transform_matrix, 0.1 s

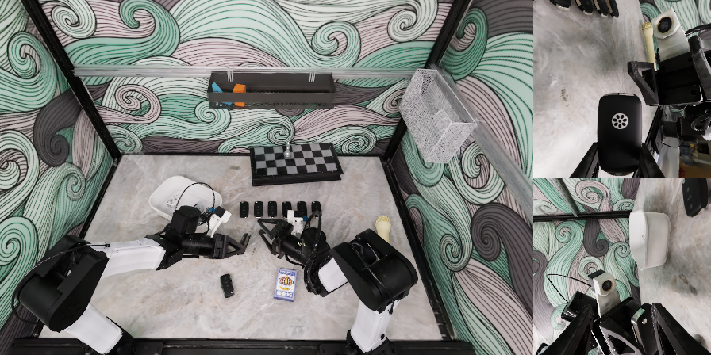R 316 -50 136, 59 80 -8, -8 -4 -100, 51. L 261 17 104, 11 -89 -45, -35 -45 82, 32. Camera -127 -63 887, 65 0 -76, 1 -100 0
right matrix: 0.804 -0.076 0.590 0.316 -0.594 -0.045 0.803 -0.050 -0.034 -0.996 -0.081 0.136; gripper: 0.051
left matrix: 0.930 -0.351 0.109 0.261 -0.068 -0.455 -0.888 0.017 0.361 0.819 -0.446 0.104; gripper: 0.032

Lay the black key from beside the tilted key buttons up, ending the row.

right matrix: 0.801 -0.024 0.598 0.317 -0.599 -0.007 0.801 -0.050 -0.015 -1.000 -0.020 0.151; gripper: 0.052
left matrix: 0.988 -0.118 0.100 0.281 0.083 -0.138 -0.987 0.016 0.130 0.983 -0.126 0.144; gripper: 0.000
